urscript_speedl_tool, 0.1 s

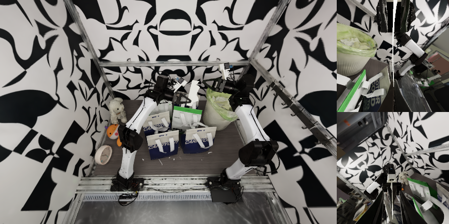R 202 393 527, -96 -8 28, 18 58 80, 32. L 123 488 474, 96 11 -27, -16 -58 -80, 0. Camera 893, 1 78 63, 100 -1 0

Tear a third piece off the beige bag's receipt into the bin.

speedl(in_tool([0.000, 0.000, 0.000, 0.00, 0.02, 0.02]), a=5) # right
rq_move(169) # right
speedl(in_tool([0.000, 0.000, 0.000, 0.00, 0.00, 0.00]), a=5) # left
rq_move(255) # left
